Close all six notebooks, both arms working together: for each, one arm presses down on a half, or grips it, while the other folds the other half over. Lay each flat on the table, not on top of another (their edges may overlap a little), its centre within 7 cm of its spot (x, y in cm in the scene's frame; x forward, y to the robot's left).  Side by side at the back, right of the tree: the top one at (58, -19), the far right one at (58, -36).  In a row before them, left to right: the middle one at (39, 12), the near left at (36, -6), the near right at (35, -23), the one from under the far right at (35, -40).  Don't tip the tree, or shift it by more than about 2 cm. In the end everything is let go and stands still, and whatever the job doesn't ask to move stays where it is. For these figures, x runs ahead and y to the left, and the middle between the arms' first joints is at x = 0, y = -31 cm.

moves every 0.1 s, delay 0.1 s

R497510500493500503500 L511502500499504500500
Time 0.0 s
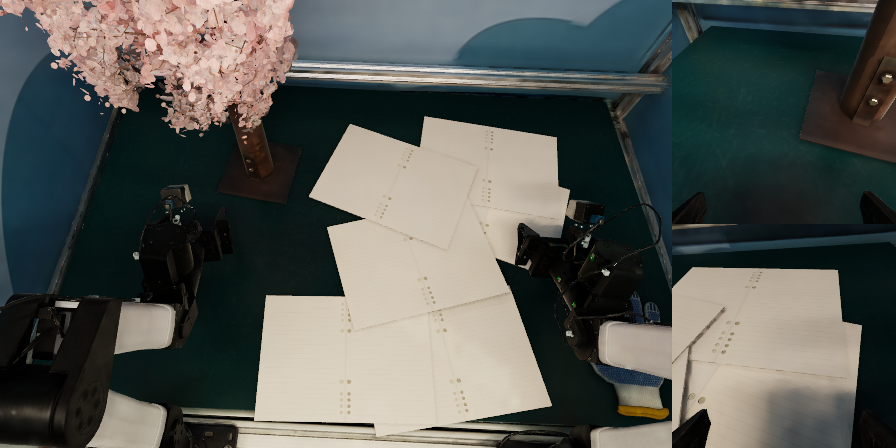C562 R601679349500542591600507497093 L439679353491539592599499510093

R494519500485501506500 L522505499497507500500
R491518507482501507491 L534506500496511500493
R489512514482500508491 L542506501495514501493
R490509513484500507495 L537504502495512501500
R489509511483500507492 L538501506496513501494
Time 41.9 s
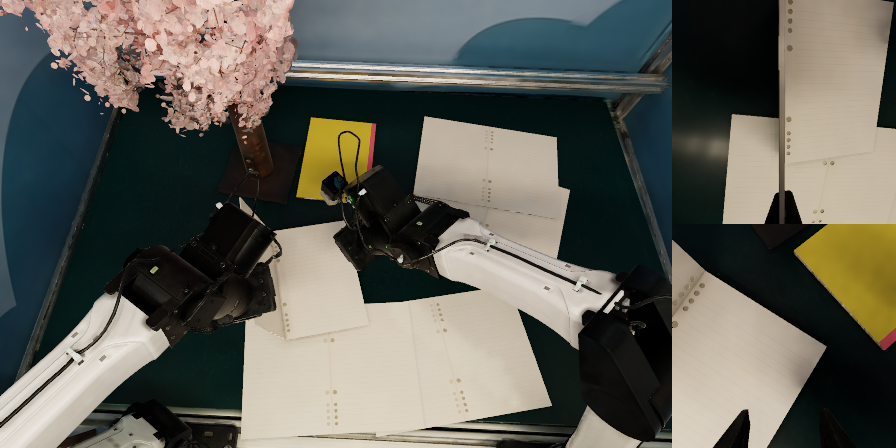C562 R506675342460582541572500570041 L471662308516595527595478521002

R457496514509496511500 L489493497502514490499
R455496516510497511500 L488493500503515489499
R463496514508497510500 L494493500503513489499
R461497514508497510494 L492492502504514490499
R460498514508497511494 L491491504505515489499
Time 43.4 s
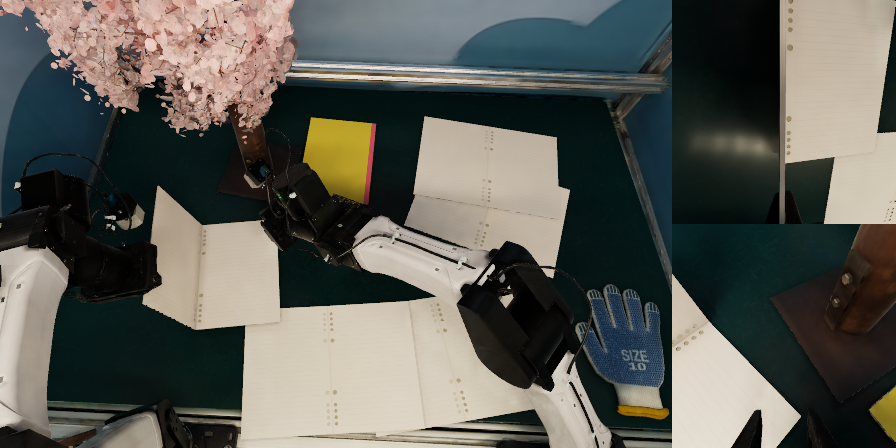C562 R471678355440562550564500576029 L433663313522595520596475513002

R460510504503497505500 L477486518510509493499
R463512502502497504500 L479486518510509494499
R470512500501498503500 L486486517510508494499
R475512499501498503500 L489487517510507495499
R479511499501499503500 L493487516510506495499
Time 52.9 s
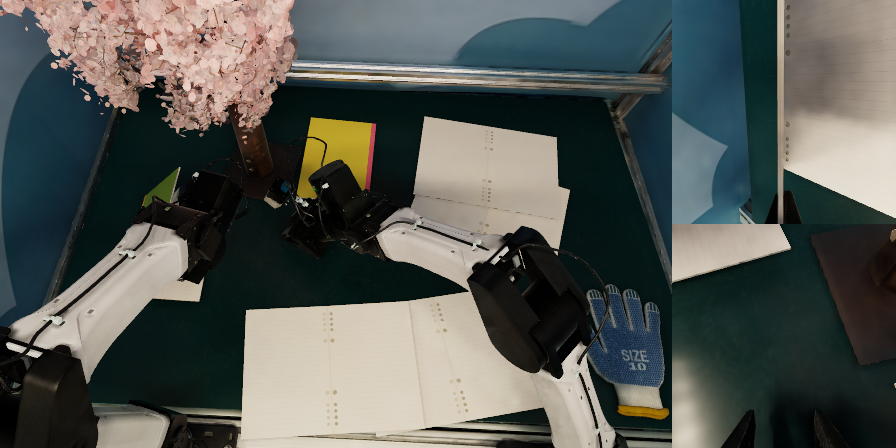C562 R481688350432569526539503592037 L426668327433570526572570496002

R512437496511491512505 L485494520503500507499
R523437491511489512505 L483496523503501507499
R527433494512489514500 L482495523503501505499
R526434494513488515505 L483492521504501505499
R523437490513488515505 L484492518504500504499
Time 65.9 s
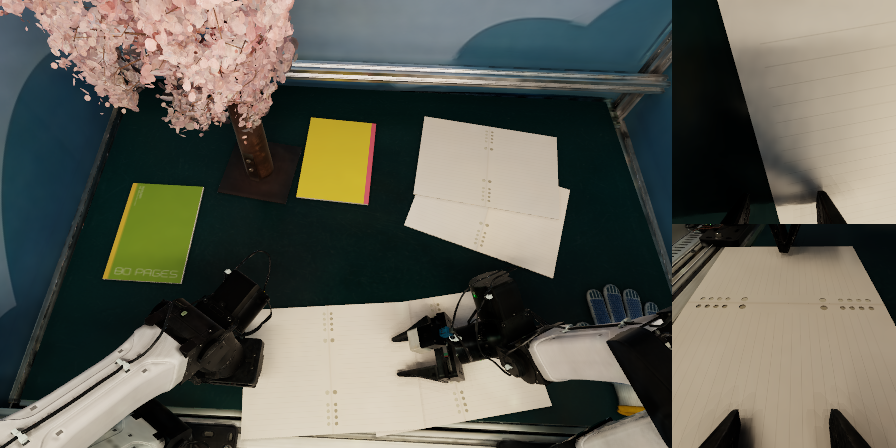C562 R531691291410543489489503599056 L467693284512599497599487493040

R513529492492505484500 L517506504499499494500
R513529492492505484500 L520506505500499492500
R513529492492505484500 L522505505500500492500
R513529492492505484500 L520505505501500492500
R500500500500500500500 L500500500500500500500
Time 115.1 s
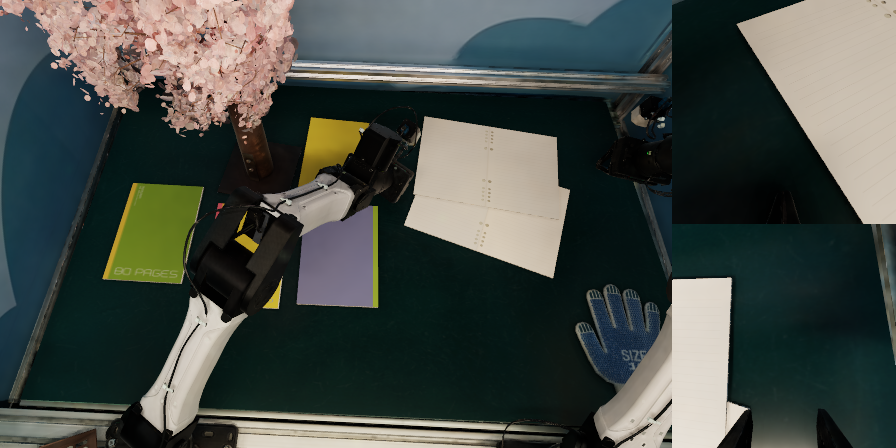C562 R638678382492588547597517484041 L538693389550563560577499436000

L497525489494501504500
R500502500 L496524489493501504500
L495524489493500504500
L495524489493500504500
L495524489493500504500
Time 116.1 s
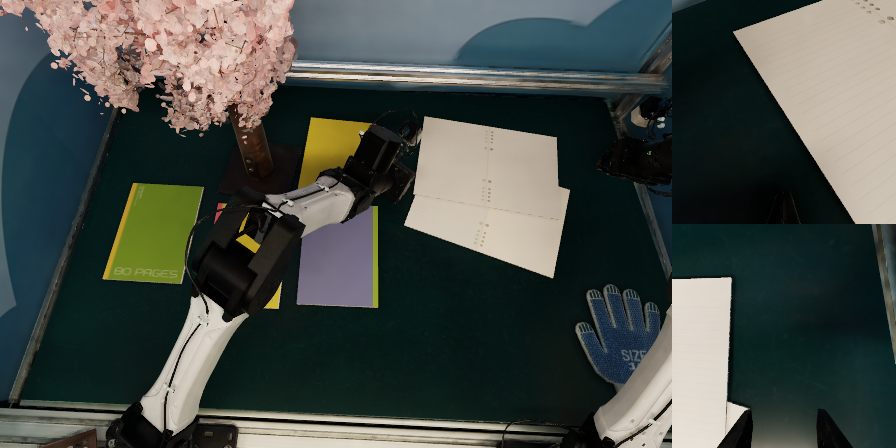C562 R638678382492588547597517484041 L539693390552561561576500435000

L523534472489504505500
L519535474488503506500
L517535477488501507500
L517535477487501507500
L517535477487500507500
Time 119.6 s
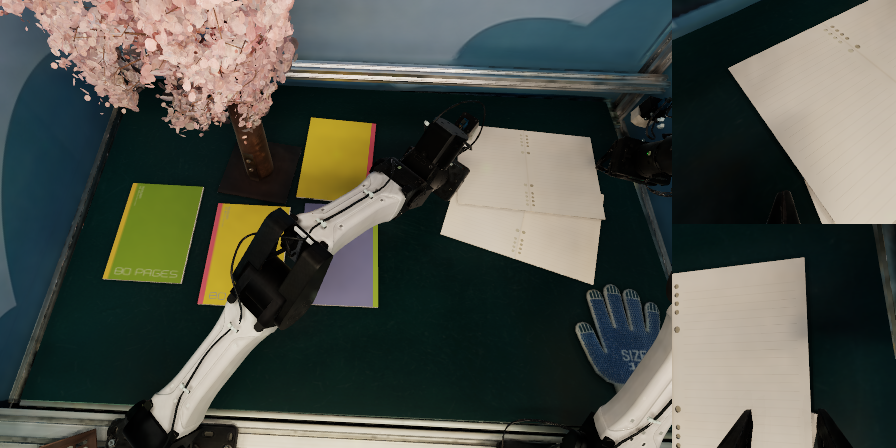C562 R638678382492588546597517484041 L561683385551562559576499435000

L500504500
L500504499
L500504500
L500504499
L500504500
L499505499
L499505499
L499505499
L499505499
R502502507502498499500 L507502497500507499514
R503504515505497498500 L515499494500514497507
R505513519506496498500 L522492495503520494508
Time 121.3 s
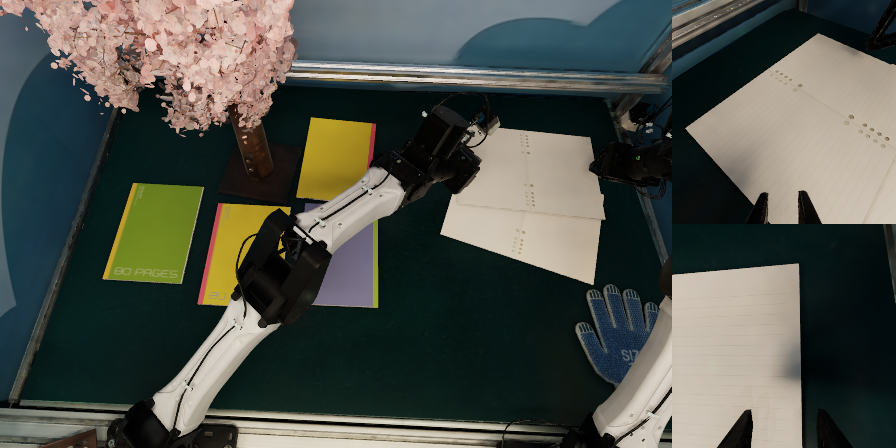C562 R640687387493587548598516486041 L573676385575548546553498415019

R498506500 L508529498503516496500
R497506499 L503532498500510498500
R497507498 L501532498500507499500
R497507498 L500531499500505499500
R497506498 L500530499500504499500
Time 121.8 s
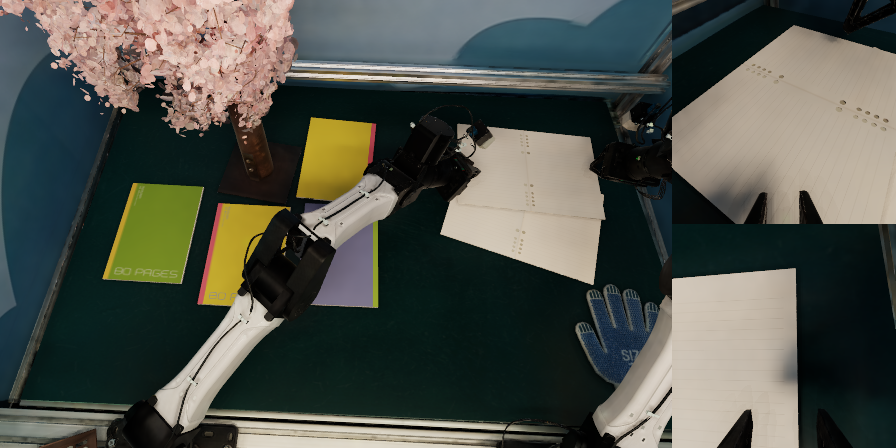C562 R640687387492587549598516487041 L574685385581544539544499410020

R498504499 L498532498498503500500
R499502500 L497538493495503503500
L496540490494503504500
L496539489493503505500
L495541487492503506500
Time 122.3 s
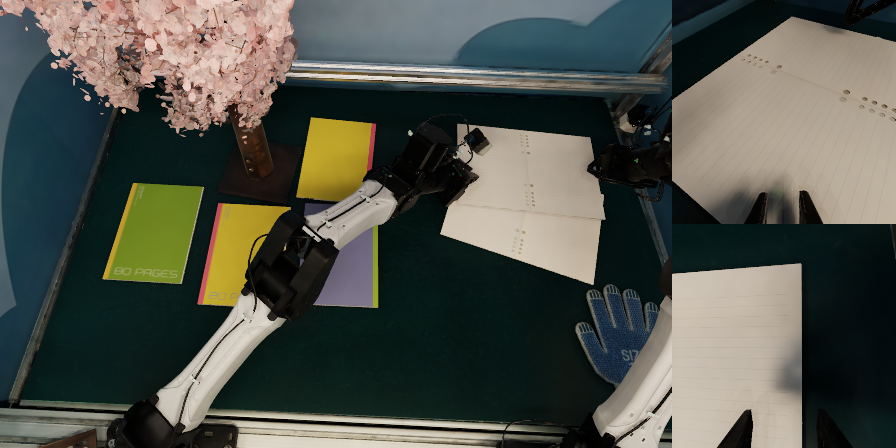C562 R640688387491586549598517488041 L574690385581545538543498410020

L496541486492503506500
L495540485492503506500
L495541484491503506500
L494544484490503507500
L493547483489503508500
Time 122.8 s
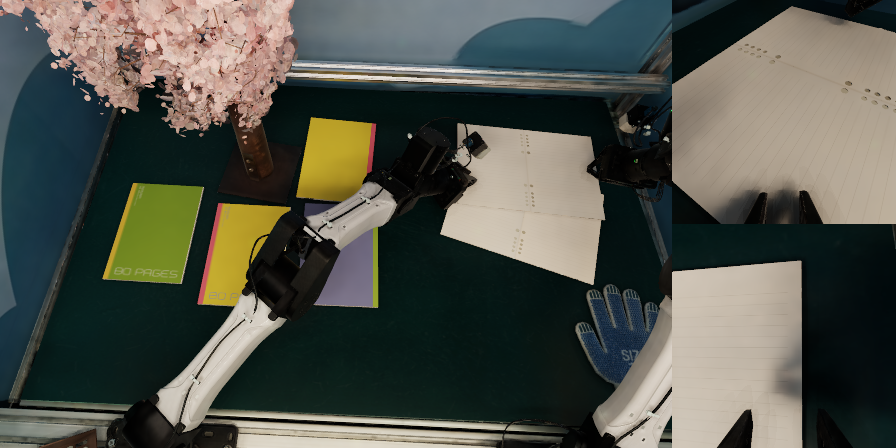C562 R640688387491587549598517488041 L574692384581546538543498410020

L492549482489503508500
L492552481488503509500
L492552481488503509500
L491552482488503509500
L491552482488502509500
L491552482488502509500
L491552482488502509500
L491552482488502509500
L491551483488502508500
L491550483488502508500
L491550483488502508500
L491550483488502509500
L491550483488502509500
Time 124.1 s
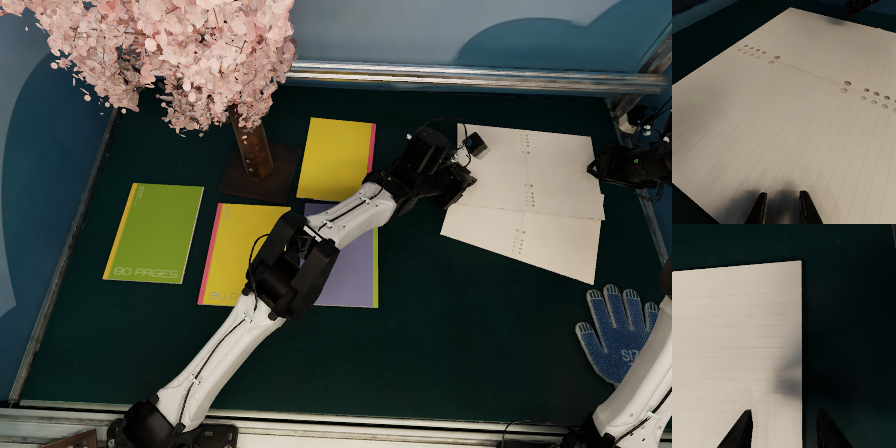C562 R640688387491587549598517488040 L574692384581545537542498409020

R501506499499499500500 L491550483488502509500
R502512500 L491550483488501509500
R501515500 L491550483487501509500
R500515501 L491550483487501509500
R494516496498498501500 L491550483487501509500
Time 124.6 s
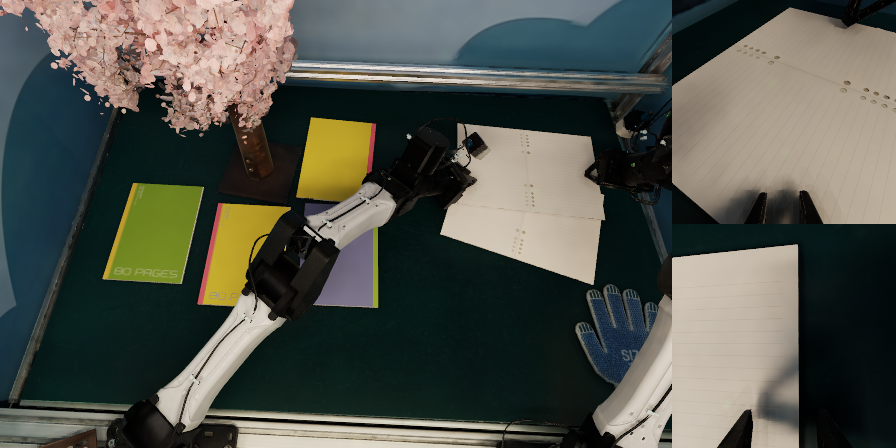C562 R640692386491587548598517488040 L574692384581545537542499409020

R489521491494498502500 L491550483488501509500
R488522488493498502500 L491550483488501509500
R483522488492498503500 L491550483488501509500
R480521487492497503500 L491550483487501509500
R475522487492497504500 L491550483487501509500
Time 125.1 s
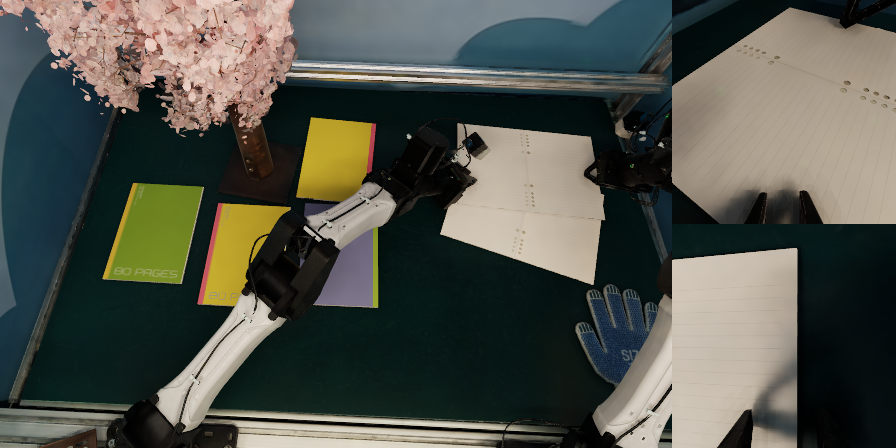C562 R640692387491587549598517489040 L574692384581545537542499409020

R470522487492496505500 L491550483487501509500
R470522487491496505500 L491550483488501509500
R468521487491495506500 L491550483488501509500
R468519487491495507500 L491550483488501509500
R469518486491495508500 L491550483487501509500
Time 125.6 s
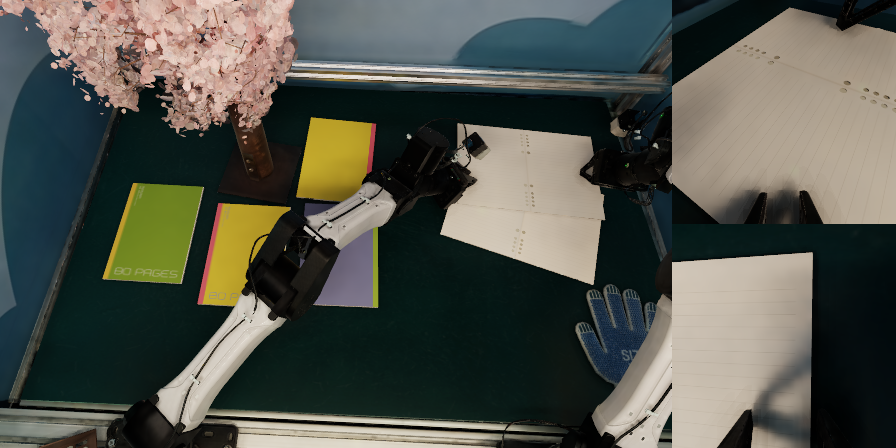C562 R638692388490586550598516491040 L574692384581545537542499409020

R469517487492495508500 L491550483487501509500
R468516487492495508500 L491550483487501509500
R466515488492495509500 L491550483488501509500
R467516488492495509500 L491550483488501509500
R467516487492495509500 L491550483488501509500
R467516488492495509500 L491550483487501509500
R467516488492495509500 L491550483487501509500
R467516488492495509500 L491550483487501509500
R467516488492495509500 L491550483488501509500
R467516488492495509500 L491550483488501509500
R467516488492495509500 L491550483488501509500
R465505492494495508500 L490550483487501509500
R464494496497494508500 L491550483487501509500
R464489495496495508500 L491550483487501509500
R463485495496495508500 L491550483487501509500
R463479495496495508500 L491550483488501509500
R462474494496494509500 L491550483488501509500
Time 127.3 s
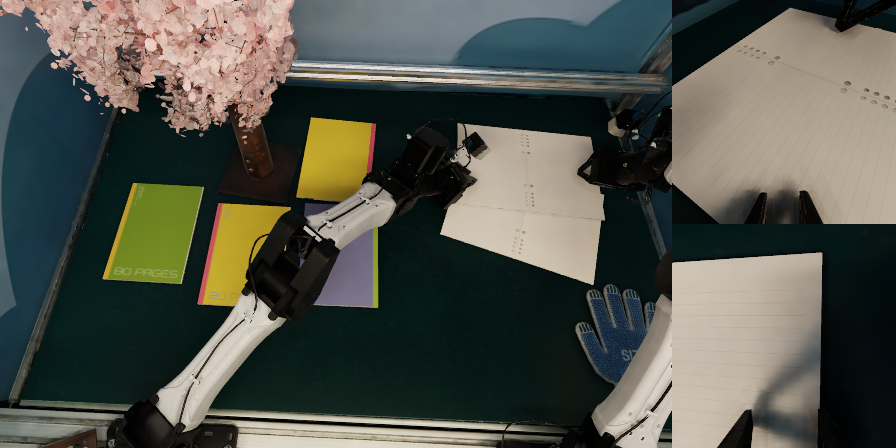C562 R637692388490587549598517490040 L574692384581545537542499409020

R461469496497494508500 L491550483488501509500
R460464498498494508500 L491550483487501509500
R459461499499494508500 L491550483487501509500
R457459499499494508500 L491550483487501509500
R455459499500493508500 L491550483487501509500
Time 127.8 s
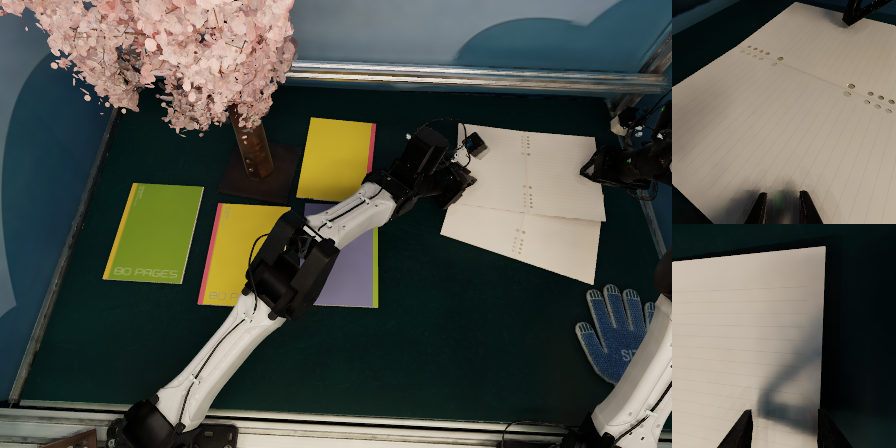C562 R636688386489589544598518488040 L574692384581545537542499409020

R453457499500493507500 L491550483488501509500
R451456499500493507500 L491550483488501509500
R449455499500493507500 L491550483488501509500
R447455499500493508500 L491550483487501509500
R445457498500493508500 L491550483487501509500
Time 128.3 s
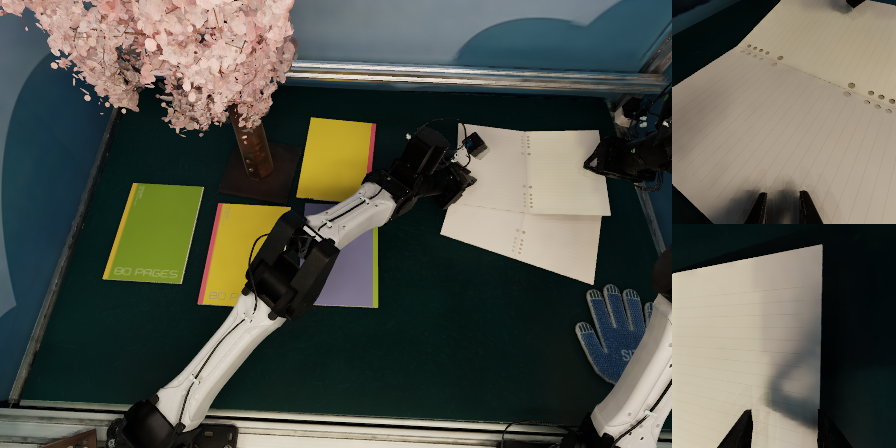C562 R635682386492590543598516486040 L574692384581545537542499409020

R443460497500493509500 L491550483487501509500
R443463496499492509500 L491550483487501509500
R441466496499492509500 L491550483487501509500
R440469495498492509500 L491550483488501509500
R440472494498493509500 L491549483488501509500
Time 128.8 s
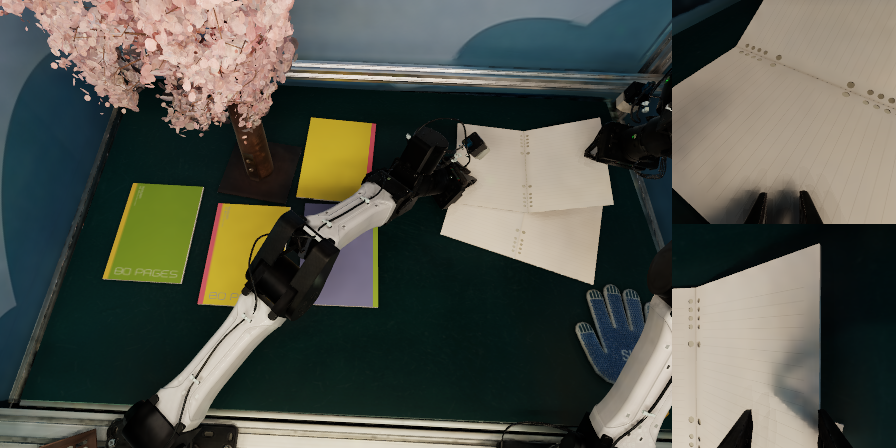C562 R630674387493590543598515486040 L574692385581545537542499409020

R443472494498494509500 L491550483488501509500
R459467497500497506500 L491548483488501509500
R476463499502500503500 L491548483488501509500
R479466499502502507500 L491548483488501509500
R480468499503502509500 L491548483487501509500
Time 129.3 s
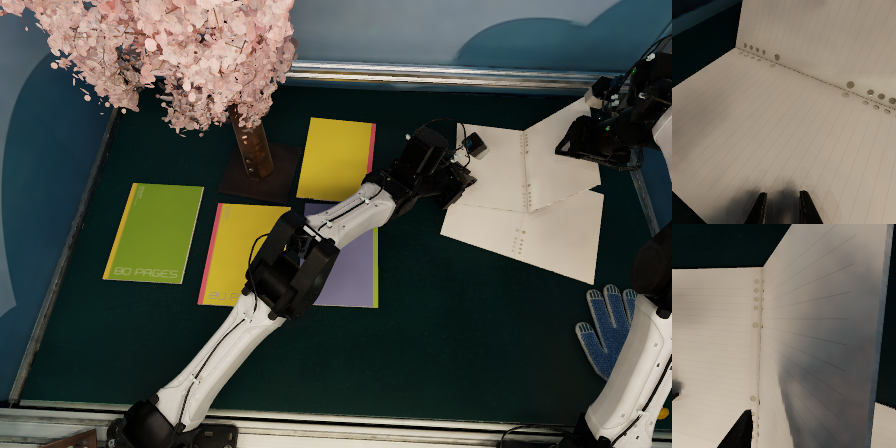C562 R615671386483591537597522490041 L574692385582544537542499409020

R481469501503503514500 L491548483487501509500
R482468502504503517500 L491548483487501509500
R484466505506504519500 L491548483488501509500
R486469505506504521500 L491548483488501509500
R490471505506504522500 L491548483488501509500
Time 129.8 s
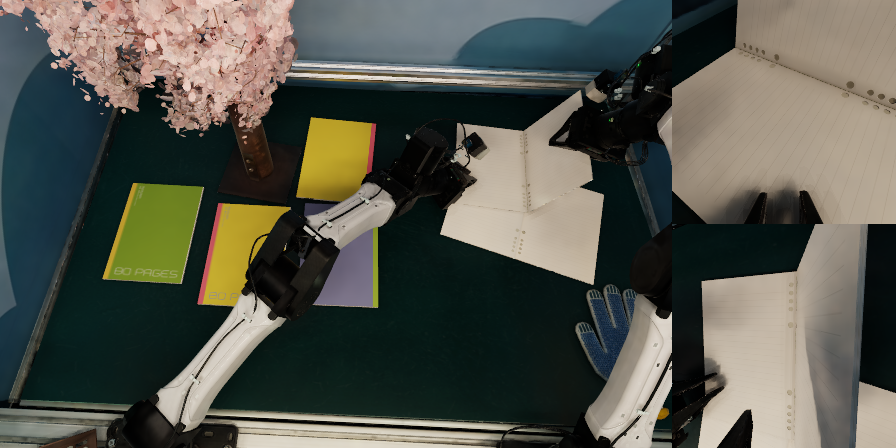C562 R610666387469586540591539486041 L574692385582544537542499409020

R492471507507503522500 L491548483487501509500
R492471508508503522500 L491548483487501509500
R491472509508502523500 L491548483487501509500
R490476510508501523500 L491548483487501509500
R489479510507501523500 L491548483488501509500
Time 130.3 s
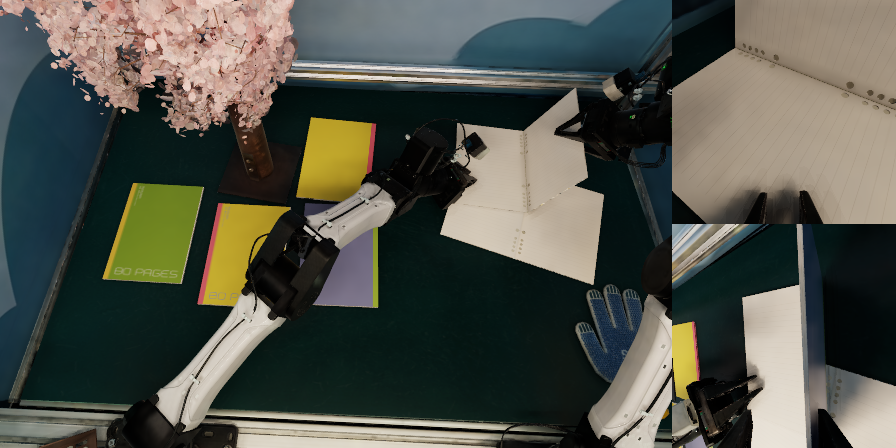C562 R610661389451574547577561483041 L574692385582544537542499409020

R490484511506501524500 L491548483487501509500
R490487512505500524500 L491548483487501509500
R491489510504500518500 L491548483487501509500
R493490510504500517500 L491548483487501509500
R493488510504500518500 L491548483487501509500
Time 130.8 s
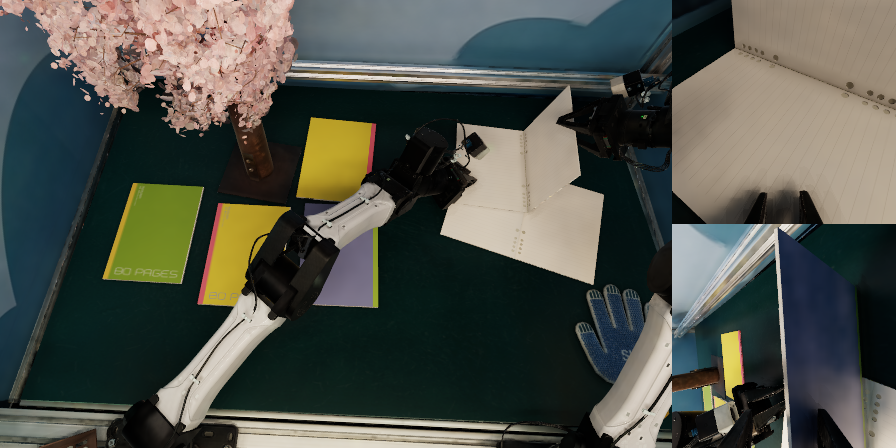C562 R609659392438559551560578483041 L574692385582544537542499409020

R494488509504500516500 L491548483487501509500
R496491507504499511500 L491548483487501509500
R496493504503499507500 L491548483487501509500
R496492503503499504500 L491548483487501509500
R496493502503499503500 L491548483487501509500
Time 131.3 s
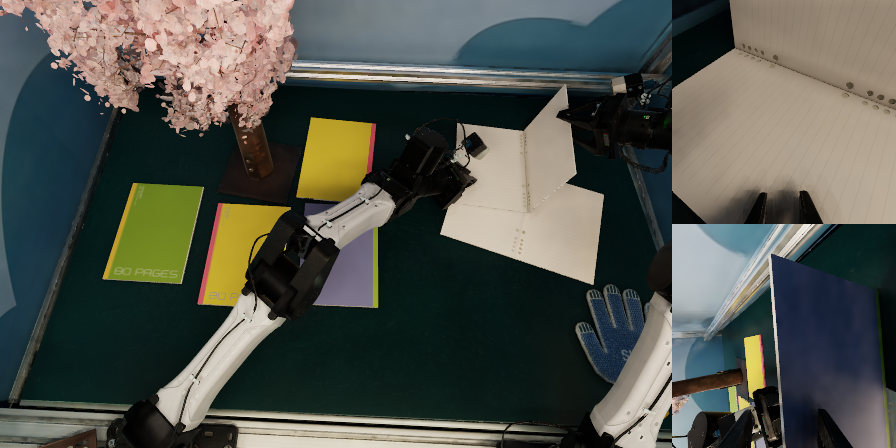C562 R608658394432550553551585484041 L574692385582544537542499409020

R496492501502498502500 L491548483487501509500
R497493501502499502500 L491548483487501509500
R498493501 L491548483487501509500
R498494501 L491548483487501509500
R499496501 L491548483487501509500
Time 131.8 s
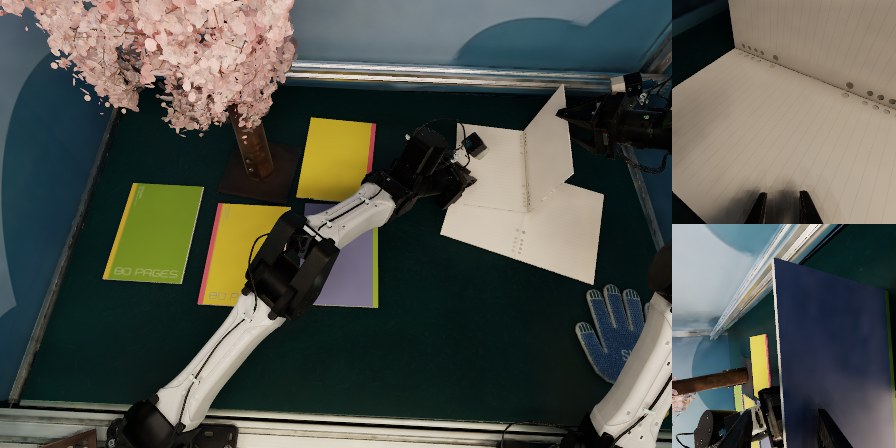C562 R608657394430548553548586485041 L574692385582544537542499409020

R499496501 L491548483487501509500
R499497500 L491548483487501509500
R500497500 L491548483487501509500
R500497500 L491548483487501509500
R500497500 L491548483487501509500
R500497500 L491548483487501509500
R500497500 L491548483487501509500
R500497500 L491548483487501509500
R500497500 L491548483487501509500
R500498500 L491548483487501509500
R500497500 L491548483487501509500
R500498500 L491548483487501509500
R501498500 L491548483487501509500
R500498500 L491548483487501509500
R500497500 L491548483487501509500
R500498500 L491548483487501509500
R503500500503501492500 L491548483487501509500
R506502500506502484500 L491548483487501509500
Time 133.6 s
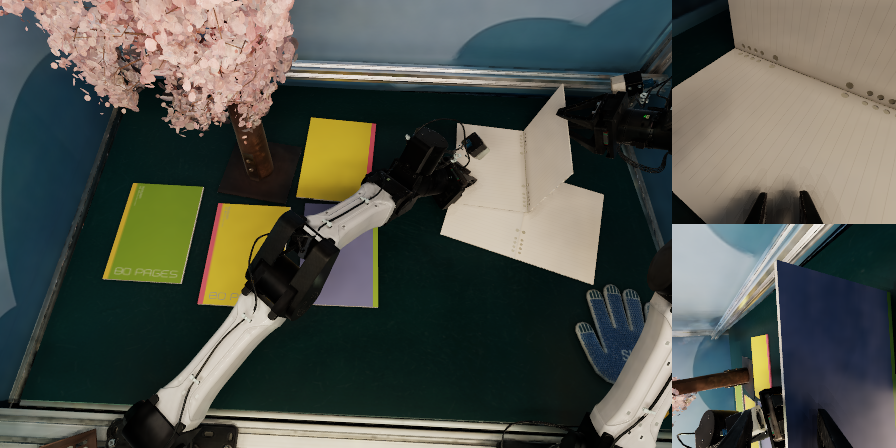C562 R608657394430548554549586486041 L574692385582544537542499409020

R507503499508503478500 L491548483487501509500
R506503499508503474500 L491548483487501509500
R501503499507503472500 L491548483487501509500
R497506498506504472500 L491548483487501509500
R496508496504504472500 L491548483487501509500
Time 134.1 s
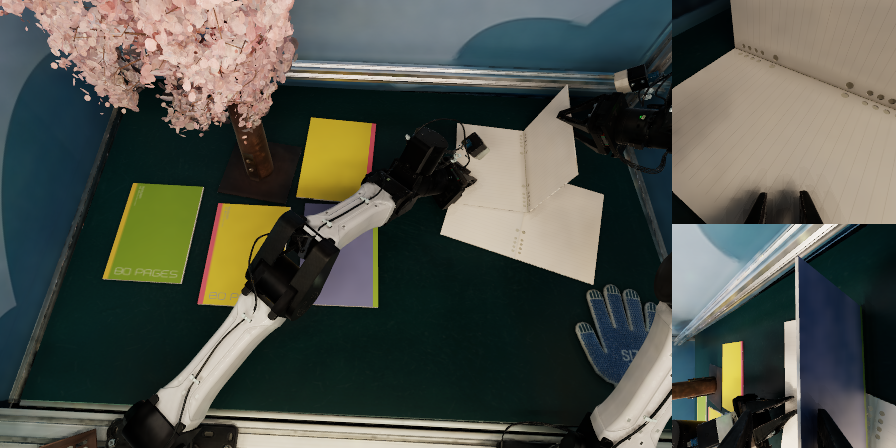C562 R607657392447561559569571489041 L574692385582544537542499409020

R497508496503504472500 L491548483487501509500
R499508497504504472500 L491548483487501509500
R501509496503505472500 L491548483487501509500
R501509496503505472494 L491548483487501509500
R502507497503504472494 L491548483487501509500
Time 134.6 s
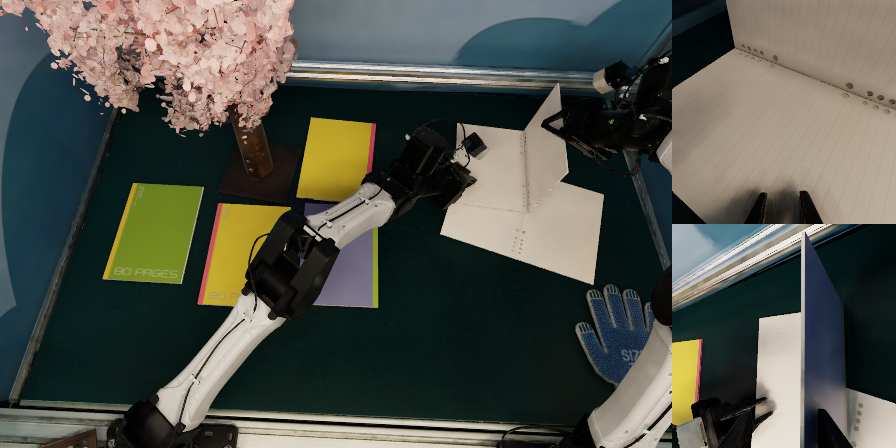C562 R602659390468573561587548489038 L574692385582544537542499409020

R503507497503504472494 L491548483487501509500
R504507497503504472500 L491548483487501509500
R505507497503504472495 L491548483487501509500
R506506497503503472500 L491548483487501509500
R506505497503503471493 L491548483487501509500
